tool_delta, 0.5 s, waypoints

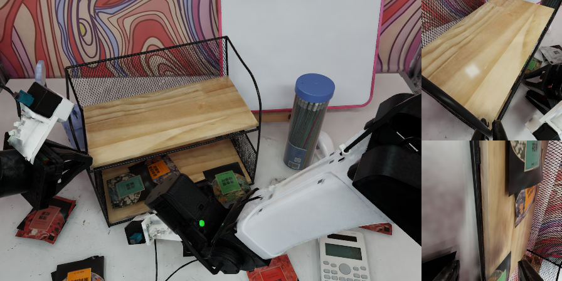R -46 537 365, -22 62 76, -19 -79 59, 51. L -197 384 339, 57 51 65, 75 -1 -66, 4. Camera 572, -1 71 70, 100 2 0

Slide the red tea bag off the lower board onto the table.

R488528458492502499501 L500500500500500500497
